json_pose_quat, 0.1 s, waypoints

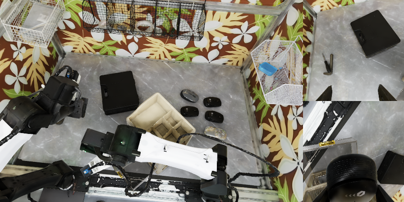R 82 78 228, 20 24 -95, 74 60 31, 59. L 235 240 304, 67 6 -74, -8 -99 -15, 66. Camera -91 -46 887, 52 2 -86, 9 -100 3
{"right": {"position": [0.082, 0.078, 0.228], "rotation": [0.042, 0.421, 0.893, 0.152], "gripper": 0.059}, "left": {"position": [0.235, 0.240, 0.304], "rotation": [0.058, -0.931, 0.063, -0.354], "gripper": 0.066}}

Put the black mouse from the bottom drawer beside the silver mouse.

{"right": {"position": [0.098, 0.053, 0.289], "rotation": [0.047, 0.451, 0.866, 0.210], "gripper": 0.019}, "left": {"rotation": [0.061, -0.931, 0.060, -0.355]}}
